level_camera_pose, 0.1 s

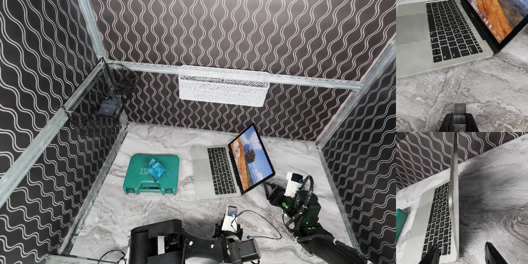R 324 742 388, -30 35 89, 84 55 7, 45. L 146 818 282, 13 47 87, 99 2 -15, 13. Camera 876, 3 74 68, 100 -3 0
R581686347470535589584555507045 L536705321513547587599502485013

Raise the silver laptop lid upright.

R581684347470534589583555507045 L536705321513547587599502485007
